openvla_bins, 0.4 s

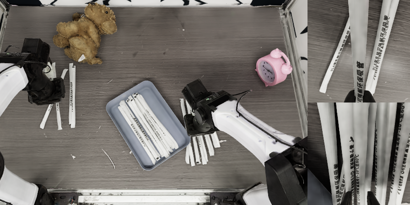R 146 89 827, 0 33 94, 99 -16 6, 16. L -321 -9 818, 0 33 94, 98 -19 6, 7. Camera 843, 0 -32 -95

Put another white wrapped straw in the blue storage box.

128 130 131 128 128 128 45 128 128 128 128 128 128 16
